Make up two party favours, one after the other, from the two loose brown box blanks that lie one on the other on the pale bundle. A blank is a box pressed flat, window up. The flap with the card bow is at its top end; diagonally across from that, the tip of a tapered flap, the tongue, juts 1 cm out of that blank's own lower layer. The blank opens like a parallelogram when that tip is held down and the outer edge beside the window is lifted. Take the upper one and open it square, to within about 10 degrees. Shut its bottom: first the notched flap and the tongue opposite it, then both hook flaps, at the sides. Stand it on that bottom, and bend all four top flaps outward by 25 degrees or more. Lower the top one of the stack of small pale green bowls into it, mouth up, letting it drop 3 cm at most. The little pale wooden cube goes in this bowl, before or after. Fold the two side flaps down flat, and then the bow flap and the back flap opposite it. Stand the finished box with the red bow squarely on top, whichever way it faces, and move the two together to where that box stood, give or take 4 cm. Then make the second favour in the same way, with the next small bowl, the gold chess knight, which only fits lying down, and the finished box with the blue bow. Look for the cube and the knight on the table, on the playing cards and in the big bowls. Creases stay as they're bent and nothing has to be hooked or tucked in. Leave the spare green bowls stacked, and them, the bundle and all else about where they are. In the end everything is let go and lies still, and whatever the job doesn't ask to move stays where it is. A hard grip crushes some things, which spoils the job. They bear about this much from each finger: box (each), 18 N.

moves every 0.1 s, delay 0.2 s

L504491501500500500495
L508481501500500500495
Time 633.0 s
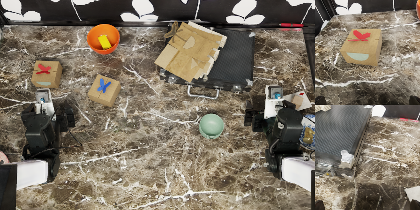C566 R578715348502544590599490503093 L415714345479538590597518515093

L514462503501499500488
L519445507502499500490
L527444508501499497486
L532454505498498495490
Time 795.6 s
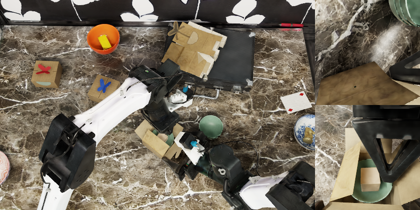C566 R508719314426537556560499580093 L505716325529593478559464427008

R496506502503506503500
R494502506504506504500
R495496508504506504500
R494493510504505504500
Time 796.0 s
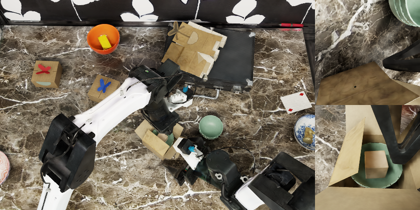C566 R508726311428541556561499579093 L505716325529593478559464427008

R491490512505504505500
R489492512504503505500
R488493512503502504500
R488492511503502504500
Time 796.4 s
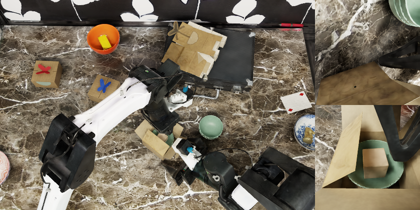C566 R507728313429540558563499578093 L505716325529593478559464427008

R488492511503502504500
R491495508503502503500
R494494506502502503500
R495492505503502503500
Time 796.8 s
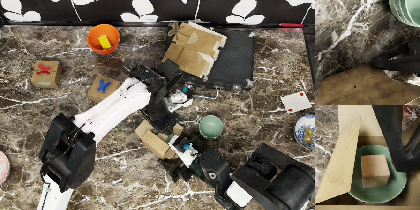C566 R505728315429539558563499578093 L505716325529593478559464427008

R495490506503502503500
R495490506503502503500
R495491505503502503500
R496492505502502503500
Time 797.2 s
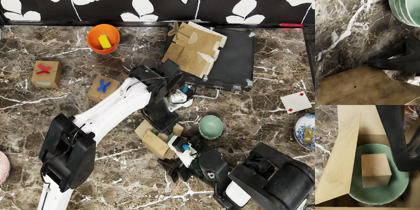C566 R504729315429539558563499578093 L505716325529593478559464427008

R498494503501502502500
R500497502
hold
hold
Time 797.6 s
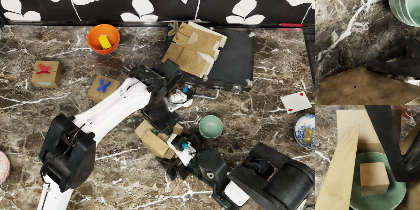C566 R503727316429536560564498577093 L505716325529593478559464427008

hold
R500499500501499500495
R499499500501499500495
R499499500501499500494
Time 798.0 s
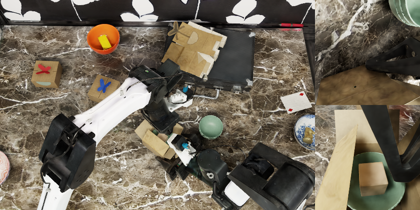C566 R503727316429536561565499576092 L505716325529593478559464427008

R500499500500499500494
R500500499500499500494
hold
hold
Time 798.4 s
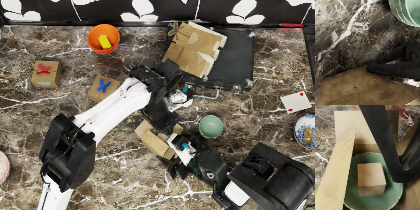C566 R504727316430536561565498576084 L505716325529593478559464427008

hold
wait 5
L497497501499496501500
L493494501499492501500
L490482502498489502500
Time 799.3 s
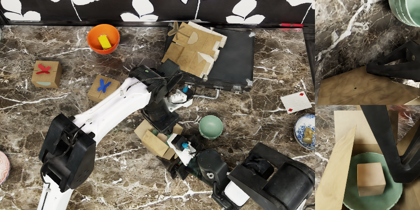C566 R503727316429536561565499576083 L505716325529593478559464427008

L488469502498487502500
L494456508500489500500
L501447513503492499500
L512458522505494497500
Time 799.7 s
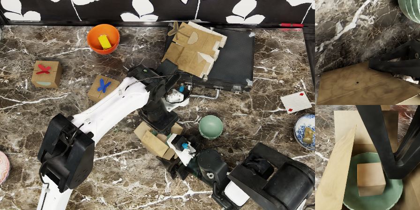C566 R503727316429536560564499577083 L504715324528593477566464434008

L517476526505495497500
L517507525502496499500
L517531523499497501500
L510546514495498504500
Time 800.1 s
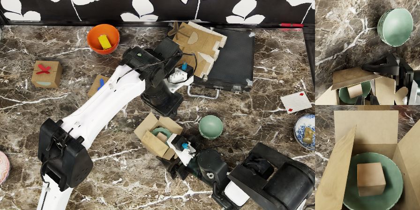C566 R503727316429536560564499577083 L509699333537592488566465434008

L507547510495500504500
L504531507498500503500
L504515506
L500503501500501501500
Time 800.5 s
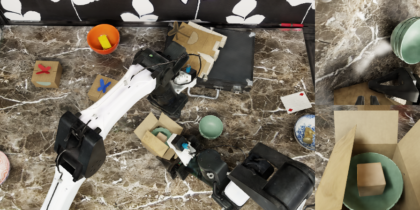C566 R503727316429536560564499577083 L511712335533593483569464437008

L495499497498501502500
L488495489498502503500
L484490483497502503500
L480488476498502502500
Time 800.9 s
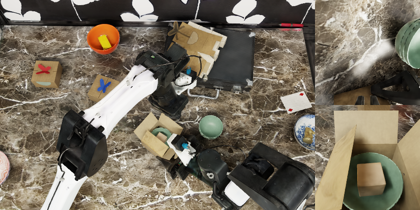C566 R503727316429536560564499577083 L512714335532593482569464437008

L477487473
L484489483
L489491491504501498500
L491496495504501498500
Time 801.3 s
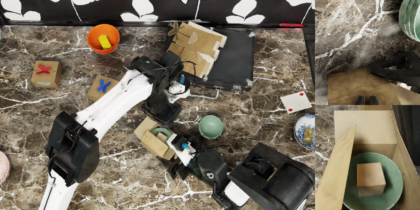C566 R503727316429536560564499577083 L505713327528593477570464439008

L490500493503501499500
L492498496504501498500
L495498501504501498500
L497498503504501498500
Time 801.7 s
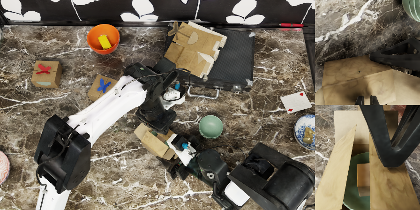C566 R503727316429536560564498577083 L502714323528593477570464439008

L499499506504501498500
L498501504504501498500
L497501504503501499500
L498501504503501499500
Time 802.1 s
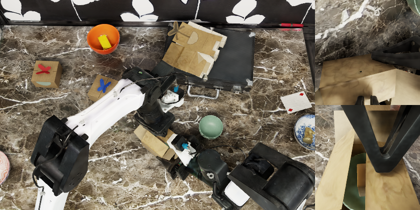C566 R503727316429536560564498577083 L501716322529593478570464438008

L498499504503501499500
L497499504
L497499503
L497498503
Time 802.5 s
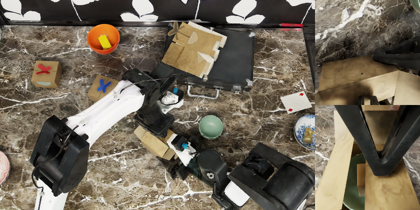C566 R503727316429536560564498577083 L501717322529593478570464438008

L497498503
L497499503
L497499503
L497499503
L497499503
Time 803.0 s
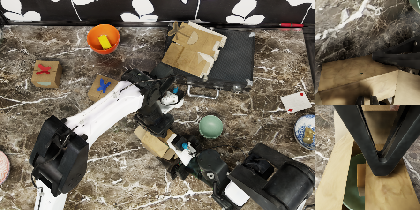C566 R503727316429536560564498577083 L501717322529593478569463437008

L497499503
L498499503
L499499501
hold
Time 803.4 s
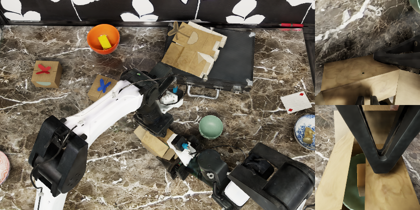C566 R503727316429536560564498577083 L501716323530593479569463437008

hold
L500491501
L501484501
L501472500
L500461497
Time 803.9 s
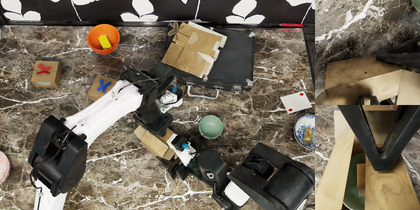C566 R503727316429536560564498577083 L500716323529593479569465437008

L491467484
L482477474
L483488474
L487505480
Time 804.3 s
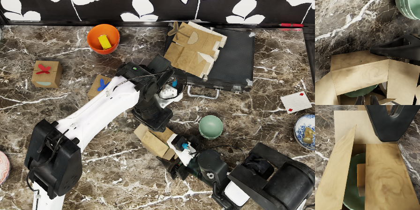C566 R503727316429536560564498577083 L499708323530594482569466436008

L494516487
L496520489
L502515497
L507510504
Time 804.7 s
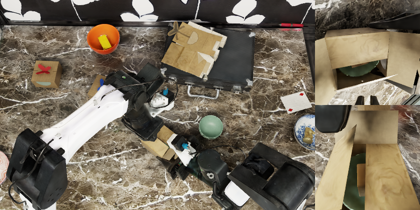C566 R503727316429536560564498577083 L493708316528594480570466437008

L509508507502500497500
L507508504
L505510501
L504513500
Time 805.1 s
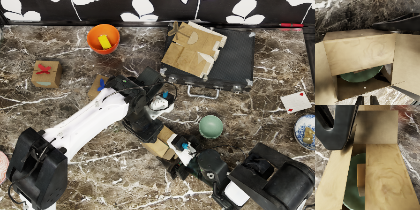C566 R503727316429536560564498577083 L494711317529594482569466436008

L504515500
L504516500497500500500
L504516499496500500500
L503516498496500501500
